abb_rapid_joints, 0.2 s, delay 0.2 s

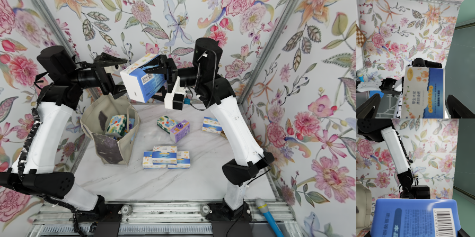R joints 30 108 138 -24 -75 -85, 263 33 564, -25 97 3, 0 -3 100, 78. L joints -4 95 116 -19 77 -97, 347 114 535, 16 -99 0, 9 1 100, 94. Camera -59 -61 793, 64 0 -77, 0 -100 0
T_ROB_R: MoveAbsJ [29.8,107.7,138.1,-24.3,-75.1,-84.6], vmax, fine, tool0;
T_ROB_R: g_MoveTo 78.0;
T_ROB_L: MoveAbsJ [-4.0,95.1,115.6,-19.2,77.1,-96.8], vmax, fine, tool0;
T_ROB_L: g_MoveTo 94.1;

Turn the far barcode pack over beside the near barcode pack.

T_ROB_R: MoveAbsJ [29.6,110.0,136.8,-25.6,-70.6,-84.0], vmax, fine, tool0;
T_ROB_R: g_MoveTo 71.4;
T_ROB_L: g_MoveTo 95.0;
